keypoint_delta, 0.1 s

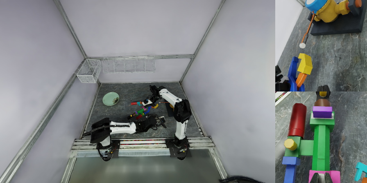R 63 740 394, -67 66 -34, -52 -9 85, 8. L 152 728 304, 59 43 68, 32 65 -69, 0. Camera 889, -1 78 62, 100 1 0

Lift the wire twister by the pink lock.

R511499504497502507506504493 L500500500
